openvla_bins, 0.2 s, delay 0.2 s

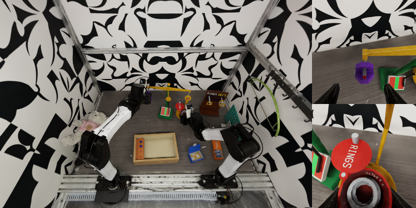R 212 73 970, -22 -42 88, 97 -19 15, 66. L -73 -62 866, 20 -32 92, 97 18 -15, 64. Camera 903, 0 -62 -78

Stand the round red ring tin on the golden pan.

128 130 131 128 128 128 158 128 128 128 128 128 128 184
